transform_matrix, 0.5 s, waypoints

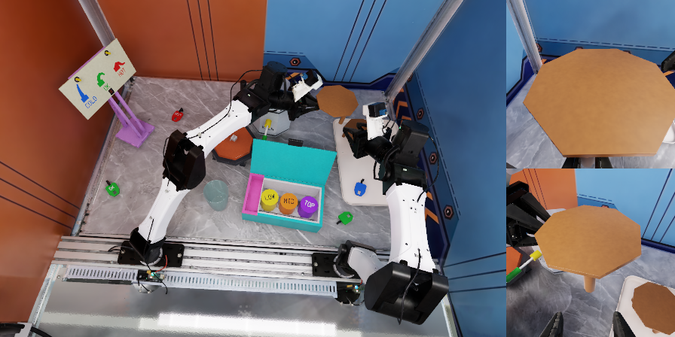R 344 -286 271, 84 39 -39, 42 -91 -1, 39. L 441 -186 253, 16 -94 -30, -99 -17 1, 13. Camera -141 -9 913, 46 1 -89, 6 -100 2
right matrix: 0.355 0.418 0.836 0.344 0.158 -0.908 0.387 -0.286 0.922 -0.005 -0.388 0.271; gripper: 0.039
left matrix: 0.062 -0.985 0.160 0.441 -0.290 -0.171 -0.942 -0.186 0.955 0.012 -0.296 0.253; gripper: 0.013

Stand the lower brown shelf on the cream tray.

right matrix: 0.320 0.388 0.865 0.372 0.138 -0.922 0.363 -0.281 0.937 0.003 -0.348 0.255; gripper: 0.038
left matrix: 0.058 -0.984 0.166 0.442 -0.287 -0.176 -0.942 -0.186 0.956 0.007 -0.293 0.255; gripper: 0.000
